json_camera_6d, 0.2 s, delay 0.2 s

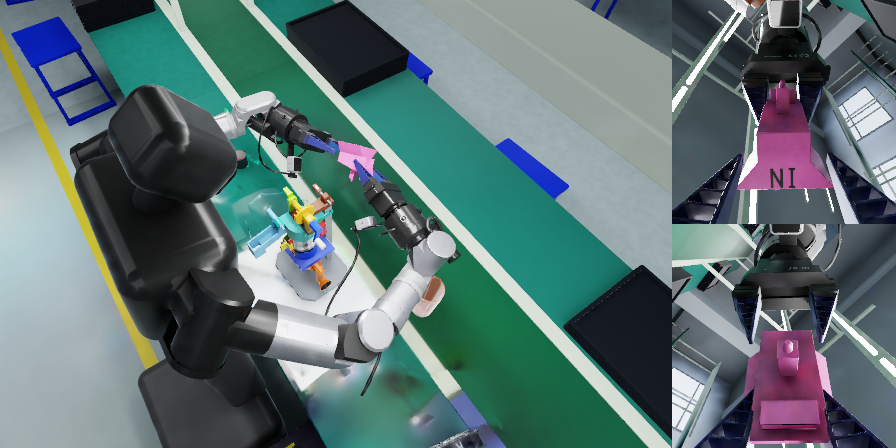R 61 -146 1074, -56 -74 38, -56 1 -83, 43. L 10 -178 1109, 71 52 -47, 56 -1 83, 67. Camera 1228, 0 -53 -84
{"right": {"position": [0.061, -0.146, 1.074], "rotation": [-0.607, 0.678, 0.414, -0.559, 0.006, -0.829], "gripper": 0.043}, "left": {"position": [0.010, -0.178, 1.109], "rotation": [-0.430, 0.852, 0.298, 0.557, -0.009, 0.831], "gripper": 0.067}}

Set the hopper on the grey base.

{"right": {"position": [0.061, -0.146, 1.074], "rotation": [-0.608, 0.678, 0.414, -0.559, 0.006, -0.829], "gripper": 0.028}, "left": {"position": [0.023, -0.168, 1.100], "rotation": [-0.431, 0.852, 0.298, 0.559, -0.008, 0.829], "gripper": 0.066}}
